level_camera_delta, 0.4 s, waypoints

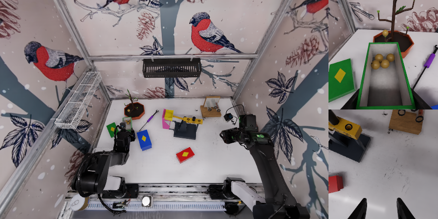R 331 684 374, -13 82 55, 97 -1 25, 40. L -274 798 477, -16 36 92, 99 3 16, 61. Camera 899, -2 77 64, 100 2 0

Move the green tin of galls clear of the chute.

R500500500500500500499 L498540505505516498490
